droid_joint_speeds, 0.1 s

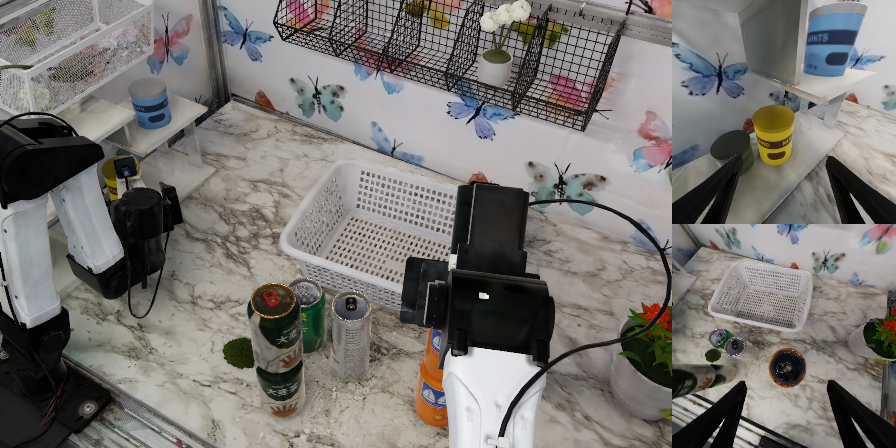R joints 22 55 72 -63 1 1, 235 -215 286, 64 25 -72, 35 -94 -1, 87. L joints -6 104 14 78 -56 -10, 320 410 94, 64 76 -12, 77 -64 0, 89. Camera -229 -328 823, 62 37 -69, 51 -86 0

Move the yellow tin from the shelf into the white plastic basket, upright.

[0.01, -0.01, -0.01, 0.00, 0.00, 0.01, 0.05, 0.05, 0.08, 0.08, -0.02, -0.14, -0.01, 0.05]
